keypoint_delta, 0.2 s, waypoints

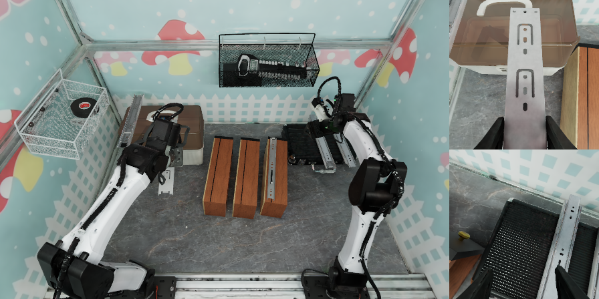R 376 706 684, -20 77 61, 93 -3 36, 65. L -176 605 469, -10 73 67, 99 7 8, 41. Camera 873, 1 78 63, 100 -1 0

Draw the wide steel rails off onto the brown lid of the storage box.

R537513514530500529550505480 L477484578487483510567492519
